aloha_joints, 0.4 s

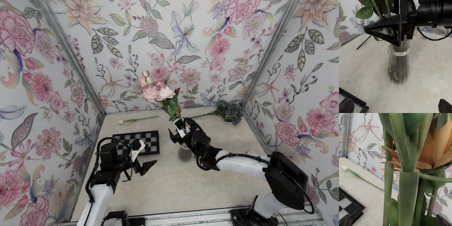R joints 47 95 54 37 20 -18, 382 16 259, 90 44 -4, 43 -84 34, 94. L joints 0 53 34 -12 59 27, 250 161 221, 44 -86 -27, -89 -46 1, 95. Camera -78 71 832, 69 -2 -72, -7 -100 -3
[0.008, 0.933, 0.594, -0.210, 1.032, 0.471, 1.00, 0.821, 1.650, 0.950, 0.645, 0.352, -0.319, 0.99]

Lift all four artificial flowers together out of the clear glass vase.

[0.008, 0.933, 0.594, -0.210, 1.032, 0.471, 1.00, 0.769, 1.650, 0.968, 0.753, 0.155, -0.195, 1.00]
